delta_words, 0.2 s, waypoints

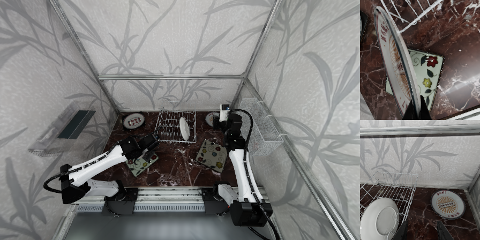R 220 549 487, -13 30 95, 99 5 12, 35. L -208 698 333, -5 88 46, 77 33 -54, 4. Camera 905, -1 77 64, 100 1 0

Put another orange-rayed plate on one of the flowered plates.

R right 1 down 1 tipaway 0 open 1 L left 39 down 19 near 2 tipaway 8 ccw 2 tipleft 13 close 4
